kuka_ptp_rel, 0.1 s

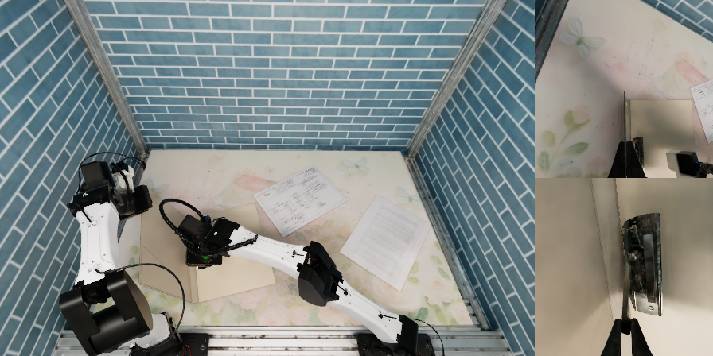R joints 67 152 145 -57 -3 61, 230 258 47, 12 41 -90, 14 -91 -40, 8. L joints 26 81 72 -50 24 -1, 343 393 204, 60 -15 -78, 22 -91 34, 3. Camera -130 55 896, 63 -1 -78, 0 -100 1

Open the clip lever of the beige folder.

R: PTP_REL {A1 -0.09, A2 0.59, A3 1.02, A4 -0.42, A5 0.04, A6 -0.30}
R: GRIP(5.7)
L: GRIP(0.0)
